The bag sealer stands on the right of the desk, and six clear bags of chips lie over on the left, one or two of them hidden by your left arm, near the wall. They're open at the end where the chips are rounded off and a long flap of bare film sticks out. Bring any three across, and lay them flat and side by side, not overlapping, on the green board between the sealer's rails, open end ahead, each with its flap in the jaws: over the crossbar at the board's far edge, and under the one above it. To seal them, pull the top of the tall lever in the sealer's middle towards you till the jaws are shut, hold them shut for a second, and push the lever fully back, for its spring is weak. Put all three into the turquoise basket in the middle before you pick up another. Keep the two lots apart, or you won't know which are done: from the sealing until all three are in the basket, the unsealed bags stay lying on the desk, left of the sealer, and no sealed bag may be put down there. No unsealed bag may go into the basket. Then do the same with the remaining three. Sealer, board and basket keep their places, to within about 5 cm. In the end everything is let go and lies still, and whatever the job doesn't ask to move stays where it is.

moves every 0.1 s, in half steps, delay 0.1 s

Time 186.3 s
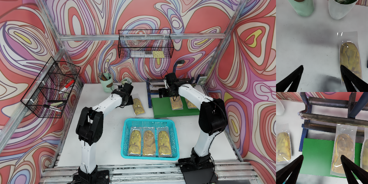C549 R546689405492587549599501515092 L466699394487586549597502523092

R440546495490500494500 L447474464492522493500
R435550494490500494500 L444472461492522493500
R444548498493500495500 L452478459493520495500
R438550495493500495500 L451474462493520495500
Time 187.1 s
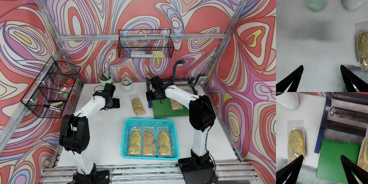C549 R524695403488588546597501524092 L446695384493590543599502512092

R434542498499500494500 L509492486499512494500
R430548490497500495500 L510492488499510496500
R434550488497500495500 L508492488501508496500
R435548492499500494500 L508492488501508496500
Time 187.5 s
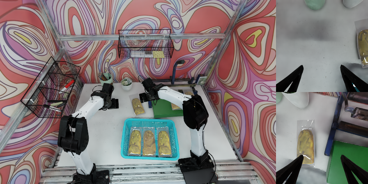C549 R512697401486588546596501528092 L445695384495591542600502509092

R458544495499502494500 L506490490501506496500
R467542497499504494500 L505490497
R471540498499504494500 L502494500
R469540499501504494500
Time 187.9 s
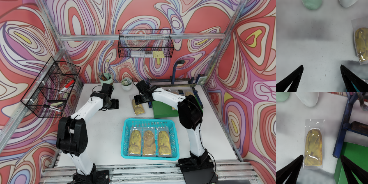C549 R504699400484587546595501530092 L446694382497591542600500506092

R471544496499502494500
R474544493498502492500
R479542498499502494500
R482540500499504494500
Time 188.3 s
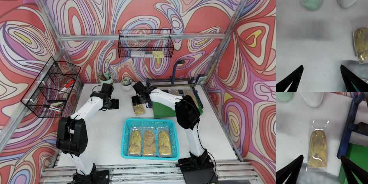C549 R499700399484587546595501532092 L447694382498591542600500506092

R484540499499504494500
R482540500499504494500
R484540499499504494500
R490538500498504492500
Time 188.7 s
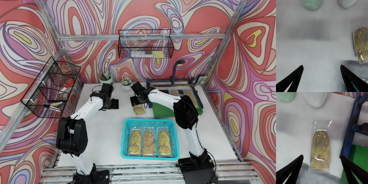C549 R497701399483587546595502532092 L446694382498591542600500506092

R496536501498504492500
R498536500498504492500
R500538500498504492500
R502538500498504492500
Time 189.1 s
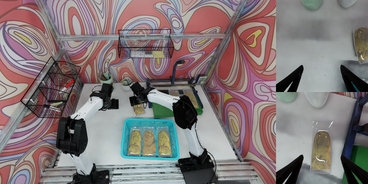C549 R495701399483587547595501532092 L446694382498591542600500506092

R502534500497504495500
R502520500
R500508500
hold
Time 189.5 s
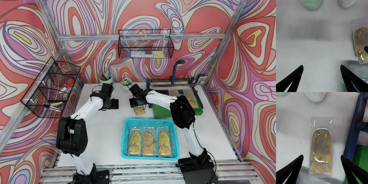C549 R496706399486588546595499531092 L446694382498591542600500506092

hold
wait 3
R498512500
R497526503500502500500
R495546503
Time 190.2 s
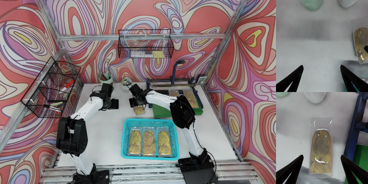C549 R495706399486587546595499530092 L446694382498591542600500506092

R497562503500504498500
R500564500
R504558499
R504544501
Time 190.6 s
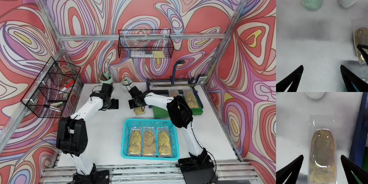C549 R494713400487587547596499529092 L446694382498591542600500506092

R504536501
R504534501
R506536499
R508536498
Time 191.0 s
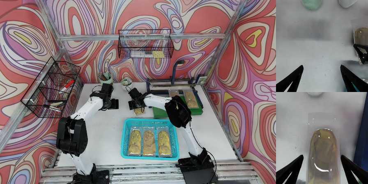C549 R493716401486587548596500529092 L446694382498591542600500506092

R509538496
R509534496
R509528496
R509524496
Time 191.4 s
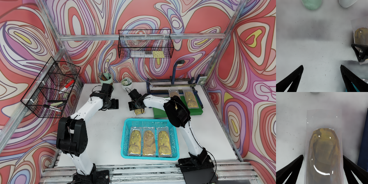C549 R493719401486587548596500529092 L446694382498591542600500506092

R511520496
R511518496
R511518494495502495500
R511518494495502495500
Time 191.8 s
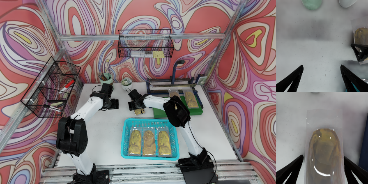C549 R493719401486586548596500529092 L446694382498591542600500506092

R511518494495502495500
R511512494
R509506496
R507504496
